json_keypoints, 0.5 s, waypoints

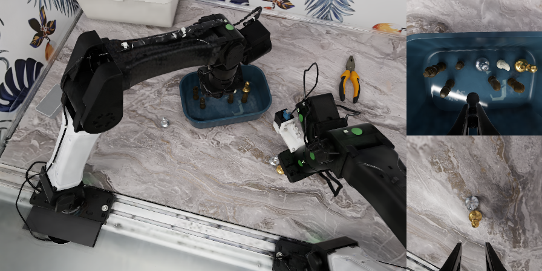R 199 -196 86, 16 12 -98, 62 -79 0, 28. L 355 16 88, 21 8 -97, 40 -92 1, 11. Camera -49 -50 722, 39 11 -92, 25 -97 -1
{"right": {"points": [180.3, -210.9, 204.0, 184.4, -177.2, 86.4, 213.8, -214.8, 86.4]}, "left": {"points": [330.2, 7.0, 204.8, 361.6, 2.0, 88.1, 349.2, 30.6, 87.7]}}

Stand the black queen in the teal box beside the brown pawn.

{"right": {"points": [181.2, -210.9, 198.0, 186.3, -174.8, 81.1, 216.8, -213.3, 80.9]}, "left": {"points": [334.9, 9.0, 192.8, 364.3, 12.5, 76.1, 356.0, 30.7, 76.2]}}
